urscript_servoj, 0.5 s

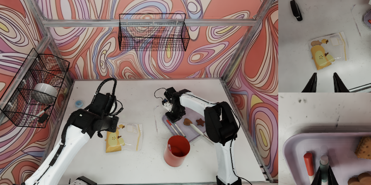R joints 24 126 94 -58 1 -6, 379 -137 21, 0 -1 -100, 50 -87 1, 12. L joints -25 68 70 -64 -5 -8, 258 197 233, 47 -13 -88, -27 -96 0, 30. Camera -109 71 890, 64 0 -77, -1 -100 -1
servoj([0.4203, 2.2005, 1.6404, -1.0170, 0.0166, -0.1015]) # right
rq_move(222) # right
servoj([-0.4286, 1.1793, 1.2299, -1.1167, -0.0814, -0.1374]) # left
rq_move(173) # left

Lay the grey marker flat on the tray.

servoj([0.4225, 2.2002, 1.6441, -1.0212, 0.0166, -0.1001]) # right
rq_move(180) # right
rq_move(174) # left
